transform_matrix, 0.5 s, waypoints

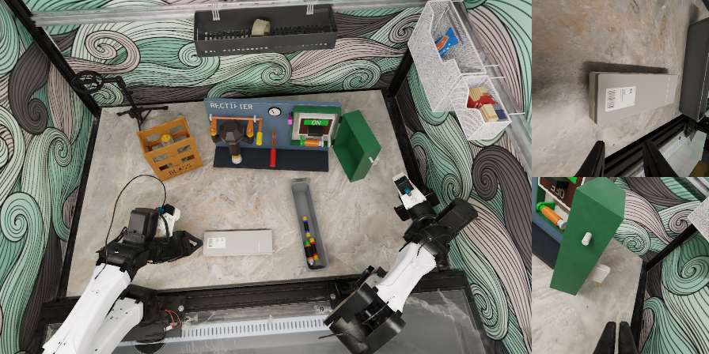R 256 -413 203, 95 10 -29, 24 -82 51, 2. L 156 167 96, 23 -60 -76, 2 -78 62, 35. Camera -103 -26 992, 46 -2 -89, -7 -100 -1
right matrix: 0.185 0.243 0.952 0.256 0.558 -0.824 0.102 -0.413 0.809 0.513 -0.288 0.203; gripper: 0.002
left matrix: 0.972 0.023 0.232 0.156 0.162 -0.782 -0.602 0.167 0.167 0.623 -0.764 0.096; gripper: 0.035

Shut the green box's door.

right matrix: 0.136 0.333 0.933 0.312 0.227 -0.927 0.297 -0.408 0.964 0.171 -0.201 0.208; gripper: 0.001
left matrix: 0.973 0.022 0.229 0.156 0.159 -0.783 -0.602 0.167 0.166 0.622 -0.765 0.096; gripper: 0.034
